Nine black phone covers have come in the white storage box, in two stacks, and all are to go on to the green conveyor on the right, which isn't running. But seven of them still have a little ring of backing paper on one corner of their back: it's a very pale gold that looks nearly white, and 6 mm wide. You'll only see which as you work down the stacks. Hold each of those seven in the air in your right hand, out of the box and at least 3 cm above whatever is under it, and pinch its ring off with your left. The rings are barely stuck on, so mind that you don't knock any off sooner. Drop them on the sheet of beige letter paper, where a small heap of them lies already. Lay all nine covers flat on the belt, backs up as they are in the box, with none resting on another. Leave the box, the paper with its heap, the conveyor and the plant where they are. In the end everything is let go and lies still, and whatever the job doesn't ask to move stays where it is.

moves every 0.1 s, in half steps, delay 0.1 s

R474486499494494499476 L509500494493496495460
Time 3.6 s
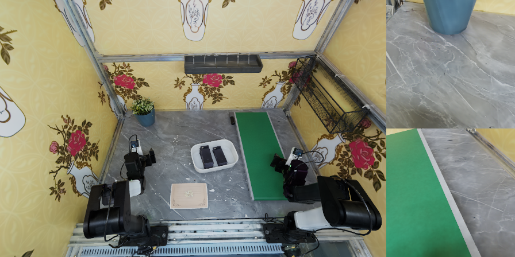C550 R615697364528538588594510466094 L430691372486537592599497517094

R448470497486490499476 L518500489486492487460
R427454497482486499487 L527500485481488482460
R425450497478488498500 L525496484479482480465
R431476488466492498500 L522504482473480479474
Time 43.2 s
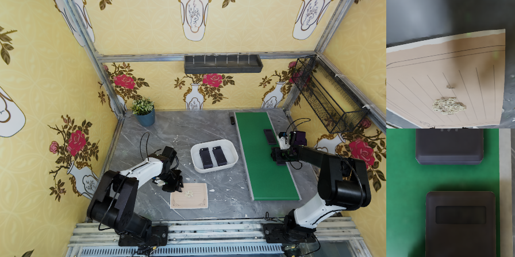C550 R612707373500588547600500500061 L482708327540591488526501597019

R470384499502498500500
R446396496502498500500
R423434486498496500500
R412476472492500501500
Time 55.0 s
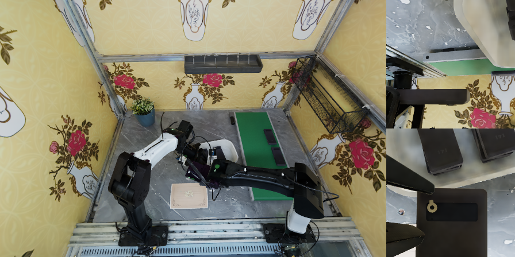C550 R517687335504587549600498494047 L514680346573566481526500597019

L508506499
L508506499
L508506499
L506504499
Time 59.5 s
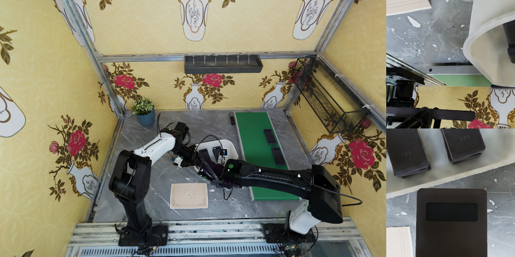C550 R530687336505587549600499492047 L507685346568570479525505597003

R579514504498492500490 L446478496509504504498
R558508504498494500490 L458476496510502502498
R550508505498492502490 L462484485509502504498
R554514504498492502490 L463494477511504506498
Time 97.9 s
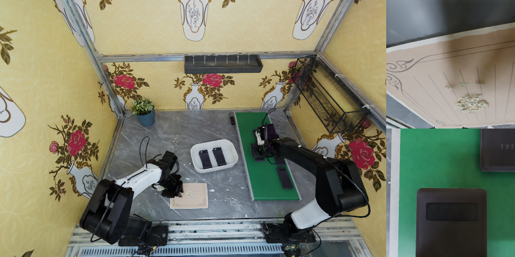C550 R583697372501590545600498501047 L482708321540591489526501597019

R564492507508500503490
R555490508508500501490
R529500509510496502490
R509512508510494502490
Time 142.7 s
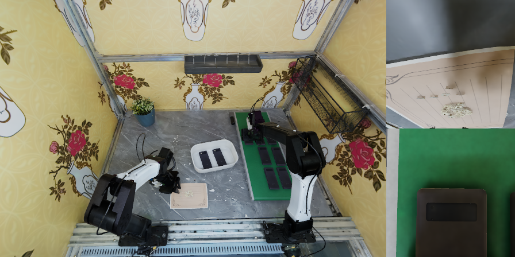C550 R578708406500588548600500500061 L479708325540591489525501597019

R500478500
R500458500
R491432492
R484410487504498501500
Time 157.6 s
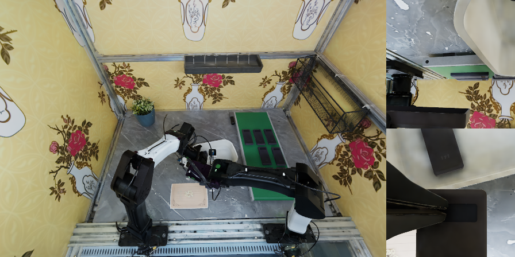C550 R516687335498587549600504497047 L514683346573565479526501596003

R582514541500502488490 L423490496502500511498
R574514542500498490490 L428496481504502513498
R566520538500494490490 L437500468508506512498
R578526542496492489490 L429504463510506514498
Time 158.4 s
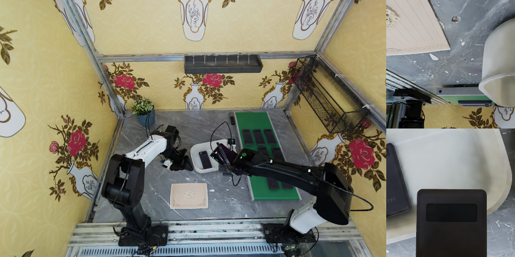C550 R539687349502586551600501494047 L494690341560577481525505597003

R557524533493492495490 L465518467512502510498
R554526528492490497490 L470518476515502509498
R555526532492490497490 L470526476516502511498
R567528536492490499490 L464538461514500513498
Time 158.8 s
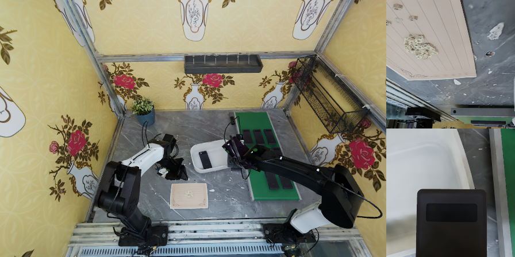C550 R549687356503586551600500494047 L488696333553583481526506596003

R556526530492490497490 L472524473514500511498
R550526529492488499490 L476524475514500511498
R551524532492488499490 L476528477516502511498
R562526538492488501490 L470540464514500515498
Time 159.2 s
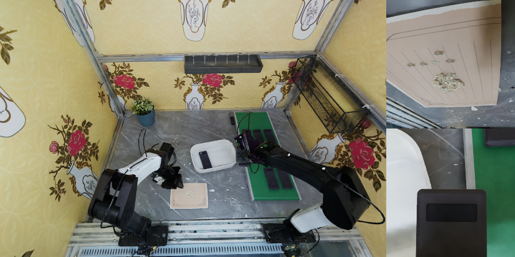C550 R560689363503586551600500495047 L482704326545588484526505597003

R552526528492490499490 L479528472512500512498
R546534527492488501490 L491510492511500506498
R546544529492486501490 L500494510510500500498
R555552534492488501490 L504490513509500496498
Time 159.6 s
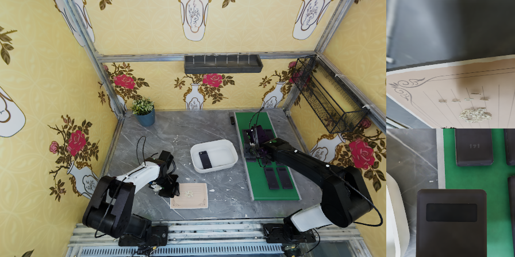C550 R570689368503586551600500495047 L479709321539591485526505596003

R546554527492490501490 L505490507507500495498
R520568514490488500490 L505488505505500495498
R502576502490488500490 L506488503505500495498
R496578499489490502490 L506490503
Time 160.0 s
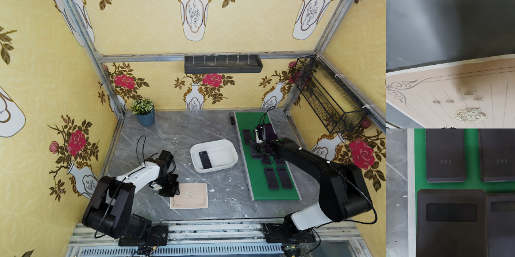C550 R578693373502586552600499497047 L479709322539591488526502597003

R498574498489494502490 L504492501
R498564500491496503490 L504496499
R498556500493496503490 L504498499
R500554498491496503490 L504498499
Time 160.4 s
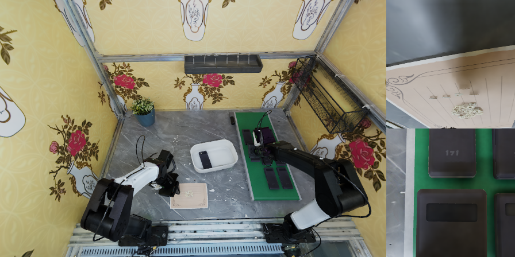C550 R577698373502586551600499499047 L479708322539591489526501597003

R503554496491498503490 L502500498
R503554494489498502490
R501556492489498502490
R501550492489498502490
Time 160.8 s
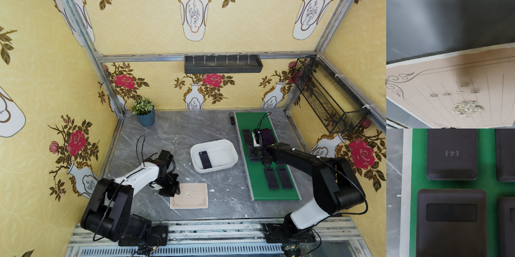C550 R578701374501586552600499499047 L479708322540591488526501597003

R502546490489498502490
R502540490489498502490
R502540488489498502490
R502540488487498502490
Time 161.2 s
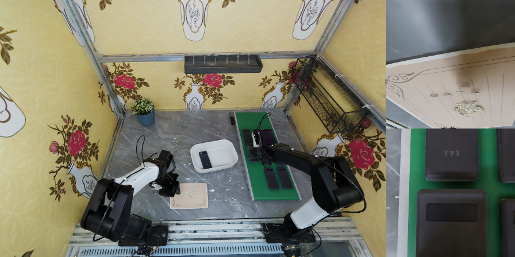C550 R578702375501585552600499499047 L479708322540591488526501597003

R502540486487498502490
R500534488490498500490
R500520490494498501490
R498506498
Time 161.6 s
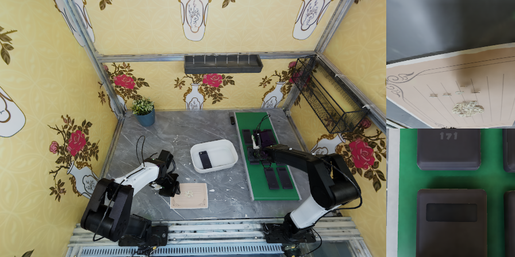C550 R578707373501588548600499499047 L479708322540591489526501597003

hold
hold
hold
hold
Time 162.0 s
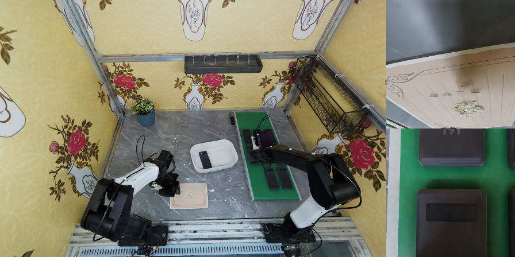C550 R578707373500588548600500500047 L479708322540591489526501597003

R500500500500500500515 L500500500500500500518
R500500500500500500515 L500500500500500500518
R500500500500500500514 L500500500500500500513
hold
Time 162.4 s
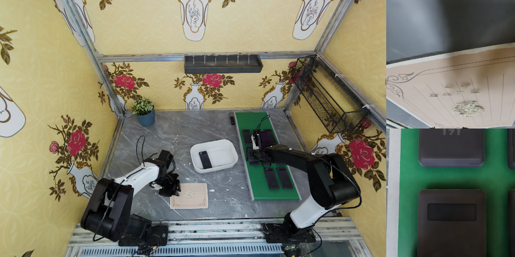C550 R578707373500588548600500500060 L479708322540591489526501597019

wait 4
R500480500
R500460500
R488434498
R474406499502496500500
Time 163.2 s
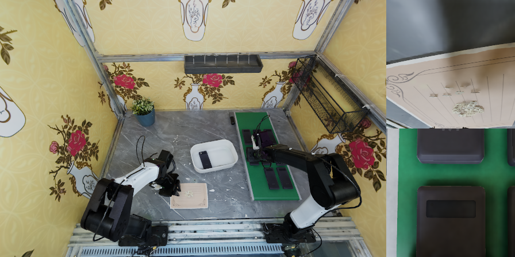C550 R578706373501589546600499500061 L479708322540591489526501597019

R466398496
R444424486502494500500
R430458471498494500500
R419482465496496497500
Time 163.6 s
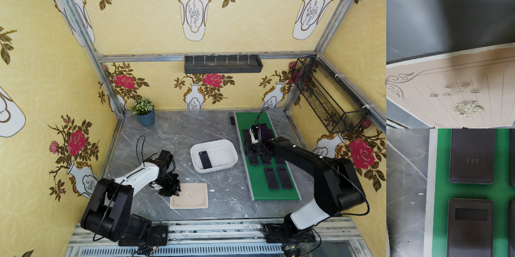C550 R570694373497587548600500506061 L479708322540591489526501597019

R441486475
R444484486502502498500
R439490489502504498500
R426494485500502498500
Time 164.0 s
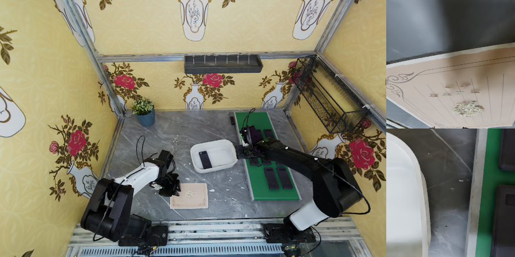C550 R559694369495588547599500510061 L479708322540591489526501597019

R437492487
R441490489502502500500
R439490489502502498500
R423492486502500498500
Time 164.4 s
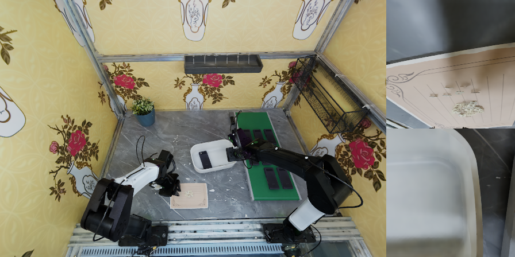C550 R547694367493588547599500514061 L479708322540591489526501597019

R435492486
R439492487502502498500
R439490487502502498500
R429492487502500498500
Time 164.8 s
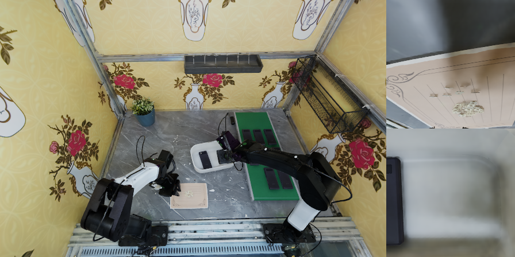C550 R535695364491588546598500518061 L479708322540591489526501597019

R437492487
R449492489502502498500
R461492491503504496500
R463492491
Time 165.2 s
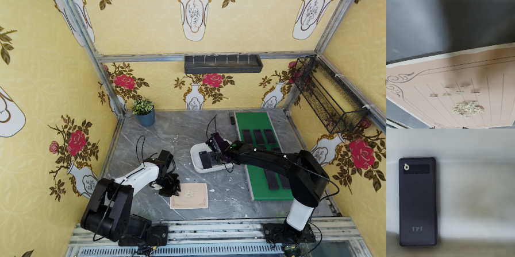C550 R525695362489588546598501522061 L479708322540591489526501597019

R467492492
R475492493503504496500
R481492494
R485492495
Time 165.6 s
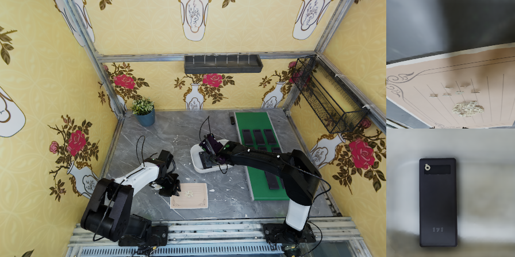C550 R519695361489588546597500523061 L479708322540591489526501597019

R485492495503502496500
R484494497
R482494497
R486492498
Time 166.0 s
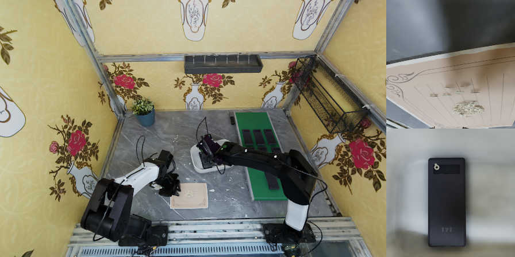C550 R517695361489588546597500524061 L479708322540591489526501597019

R492492497
R500490498
R502492500
R500492500
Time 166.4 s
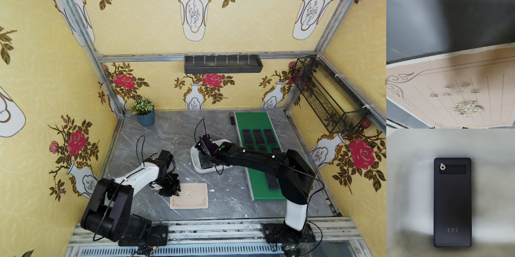C550 R516695360489588545597500524061 L479708322540591489526501597019

R500492500
R500492500
R500496498
hold
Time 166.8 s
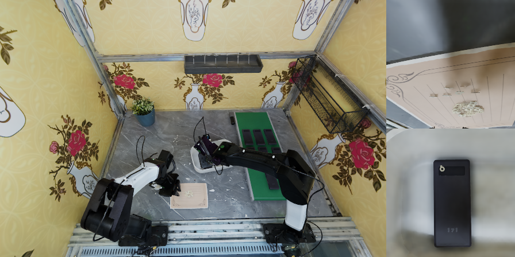C550 R516694360490588547597499522061 L479708322540591489526501597019

hold
hold
hold
hold
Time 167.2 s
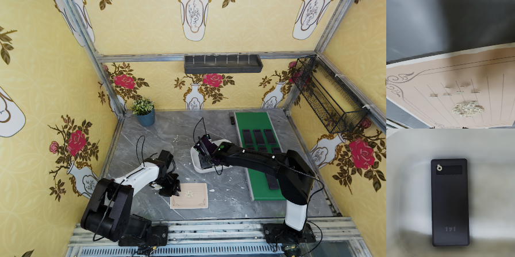C550 R516694360491588547598498522061 L479708322540591489526501597019

R497524518500498502509
R494548535500496502509
R491566549500494502505
R492558545500494502500
R489546537501494504500
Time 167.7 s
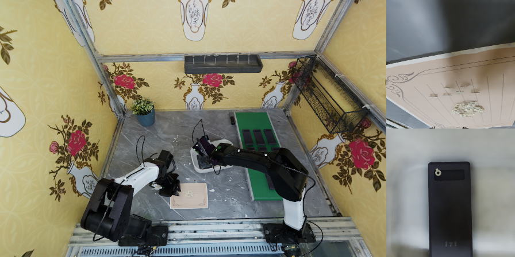C550 R516704365493589546598496522069 L479708322540591489526501597019

R485536528503492507500
R483532525503492507500
R488534522501494506500
R494532519499496504500
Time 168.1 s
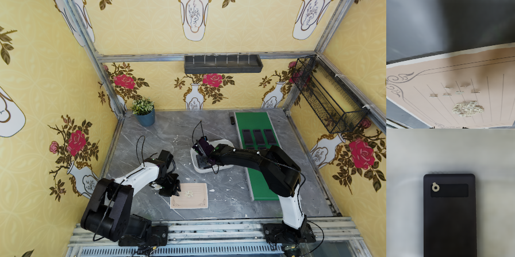C550 R514709368492588547597497523069 L479708322540591489526501597019

R495526515499496504500
R496522511499494504500
R494524509497494504500
R496524509497494504500
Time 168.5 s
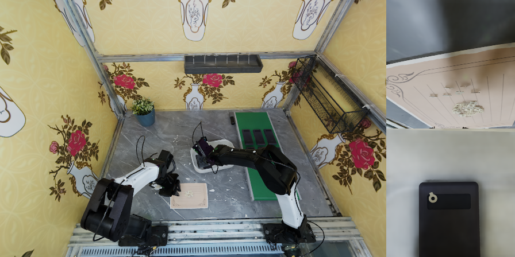C550 R513712370491588548597498523069 L479708322540591489526501597019

R498524510
R498518510
R497510508
R497506504
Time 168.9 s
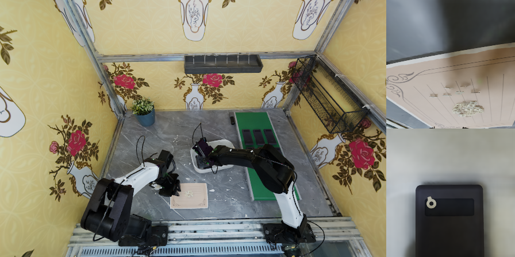C550 R513715371491588547597498523069 L479708322540591489526501597019

R497504504
R497504504
R499504504
R500504502
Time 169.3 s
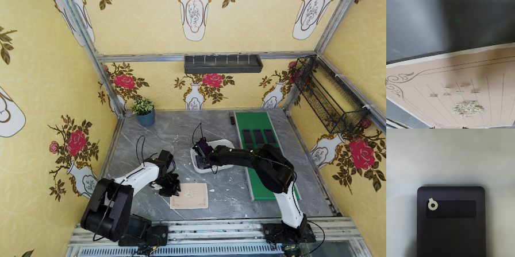C550 R513714371490588547597499524069 L479708322540591489526501597019

R502504500
R502506498
R503506496
R505506497
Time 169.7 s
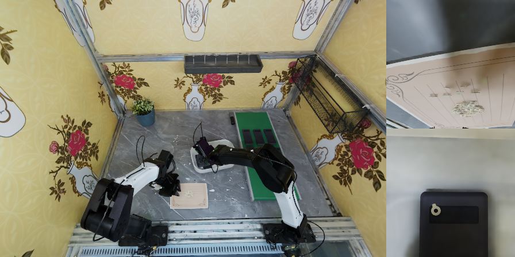C550 R513714372488588547597500525069 L479708322540591489526501597019

R505506497
R505504497
R504502499
hold
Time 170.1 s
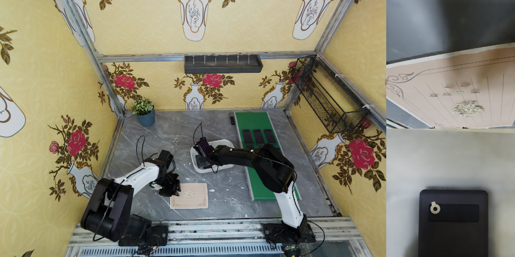C550 R513715371488588546597499525069 L479708322540591489526501597019

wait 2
R502500500500502500460
R504500501500502500460
R504500499500502500460
R502500498500500500460
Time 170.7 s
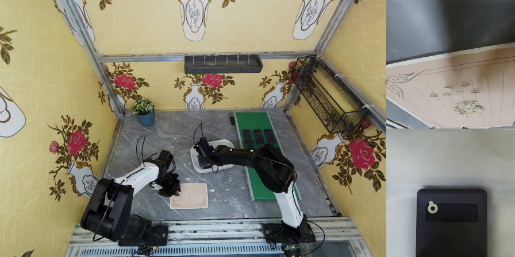C550 R513715371488588546597500525047 L479708322540591489526501597019

R502488500500500500460
R502476498500500498460
R503448496
R503418492
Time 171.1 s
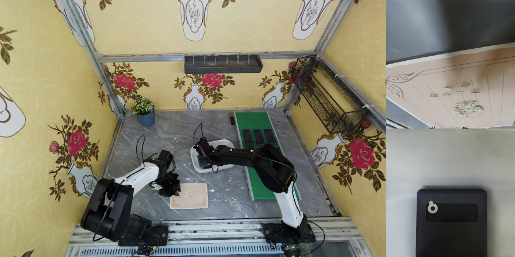C550 R513715371489588546597499525047 L479708322540591489526501597019

R504390491
R498350487505500505490 L521470528496500489500
R495324483507500507490 L543442554492500476500
R494356487507500507490 L539446552494500479500
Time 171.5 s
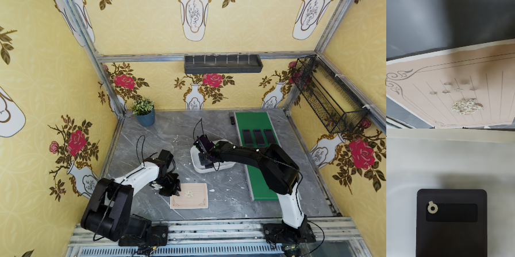C550 R515702369491589544597498525047 L482705325543589488526500596019

R501400460505510505490 L540448550492500476500
R506444430502518500490 L535454533486500477500
R509462406500524498490 L541446542484500475500
R509462428504520501490 L530458534489500480500
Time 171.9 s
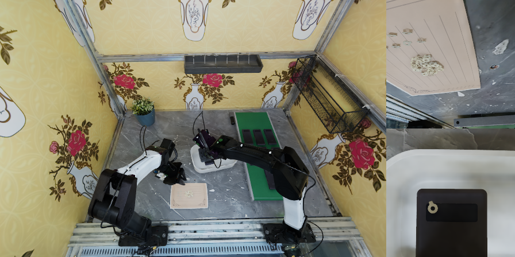C550 R514693362492589545598498521047 L488696334554583487526499597019

R512458435506524503490 L533456532488500477500
R516458436507528505490 L533456532486500477500
R516462420507530505490 L542446546485500473500
R512464435507524505490 L532458536490500478500
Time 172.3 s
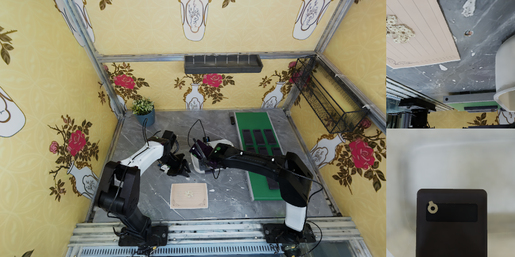C550 R515692350498589545599497512047 L494689341562577484526499597019

R512464435509524506490 L540460527488500477500
R516466434509528506490 L549462523486500477500
R522468425508530503490 L558458529486500477500
R516466436508524503490 L550466525487500481500
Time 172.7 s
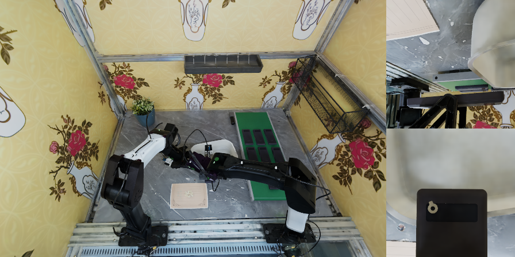C550 R516692339502589545600497503047 L499683347570570483526498597019

R514466466508518503490 L552480505488500488500
R516468491508514503490 L550494495489498492500
R514468501509510504490 L550500491491498496500
R512468502509506504490 L545502496492498497500
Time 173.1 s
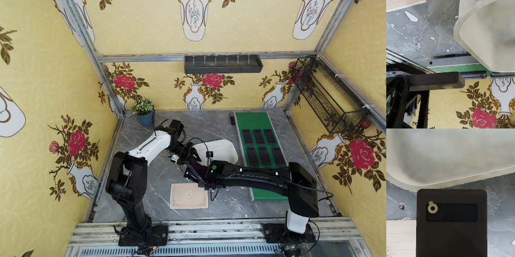C550 R516691334504589545600497497047 L507680347572566480527499596019

R510468502508506503490 L535504500494496497500
R508468503508504503490 L528506501494496497500
R506470503508504503490 L526506503494496497500
R502480502 L524506500494498497500
